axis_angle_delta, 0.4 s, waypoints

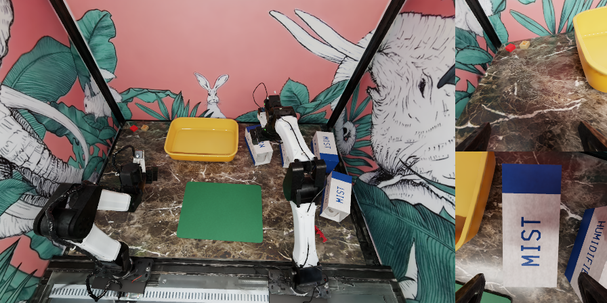R 527 -183 148, 35 12 -93, 31 -95 -1, 95. L 385 342 88, 88 27 -40, 19 -96 -23, 95. Camera -106 -73 878, 60 5 -80, 8 -100 0

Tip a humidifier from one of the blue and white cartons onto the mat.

right position: 3.2 1.2 -7.5; rotation: -0.68 0.02 -0.73 0.4
left position: 0.0 0.0 0.0
